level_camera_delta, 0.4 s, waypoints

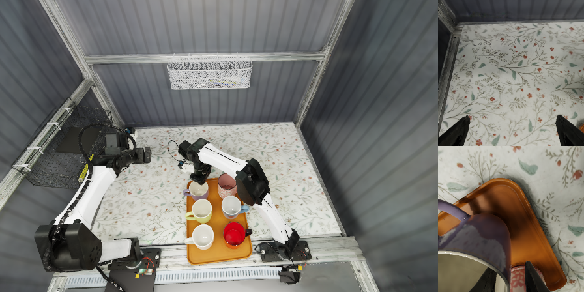R -88 792 442, -1 100 -1, 40 1 92, 27. L -367 656 505, -4 71 71, 100 1 4, 90. Camera 874, -1 77 64, 100 1 0

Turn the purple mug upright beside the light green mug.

R512450509506507506501 L500500500500499500501
